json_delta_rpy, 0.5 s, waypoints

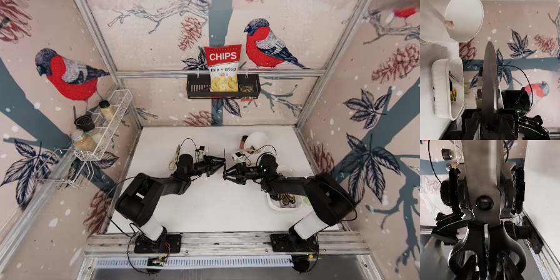R 232 0 203, -7 100 -1, -2 -1 -100, 26. L 302 9 205, 30 -95 -2, 1 -1 100, 16. Camera -148 70 883, 65 0 -76, -1 -100 0

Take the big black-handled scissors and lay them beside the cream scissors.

{"right": {"position": {"x": 5.4, "y": -65.7, "z": -5.3}, "rotation": {"roll": -13.9, "pitch": -8.4, "yaw": 1.7}, "grip": 0.29}, "left": {"position": {"x": 19.6, "y": 41.6, "z": -14.0}, "rotation": {"roll": 11.5, "pitch": 0.1, "yaw": 1.4}, "grip": 0.00}}
